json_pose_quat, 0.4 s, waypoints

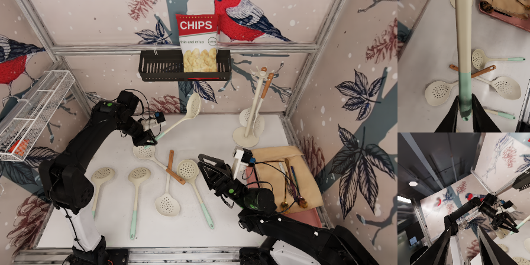R 192 -66 373, 40 72 57, 83 -3 -55, 46. L 389 129 214, 15 -47 -87, -93 -37 4, 20. Camera -113 -56 874, 64 0 -77, -1 -100 0
{"right": {"position": [0.192, -0.066, 0.373], "rotation": [0.694, -0.459, -0.079, -0.549], "gripper": 0.046}, "left": {"position": [0.389, 0.129, 0.214], "rotation": [0.158, 0.804, -0.537, 0.201], "gripper": 0.020}}

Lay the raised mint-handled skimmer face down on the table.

{"right": {"position": [0.193, -0.072, 0.372], "rotation": [0.671, -0.460, -0.074, -0.577]}, "left": {"position": [0.368, 0.076, 0.259], "rotation": [0.256, 0.781, -0.507, 0.260], "gripper": 0.000}}
